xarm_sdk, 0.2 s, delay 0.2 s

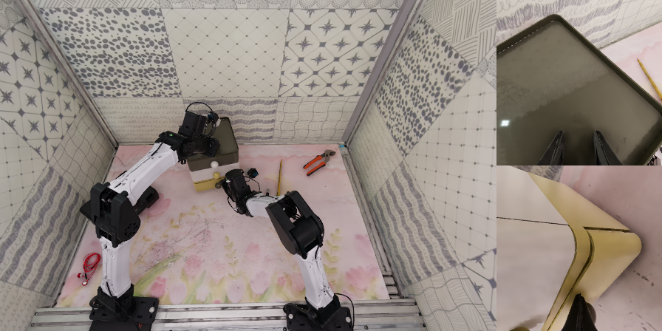R 470 25 61, 74 40 -54, -34 -47 -81, 0. L 526 70 222, 65 -29 -71, -41 -91 0, 31. Camera -91 -79 908, 61 2 -79, 4 -100 1
right.set_servo_cartesian([470.1, 25.0, 60.5, -123.8, -11.9, -53.3])
right.set_gripper_position(0)
left.set_servo_cartesian([525.6, 70.1, 222.2, 180.0, -45.1, -23.9])
left.set_gripper_position(282)

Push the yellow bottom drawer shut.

right.set_servo_cartesian([478.1, 24.3, 52.9, -123.9, -12.3, -52.8])
left.set_servo_cartesian([515.1, 74.5, 194.4, 179.8, -39.4, -23.8])
left.set_gripper_position(290)
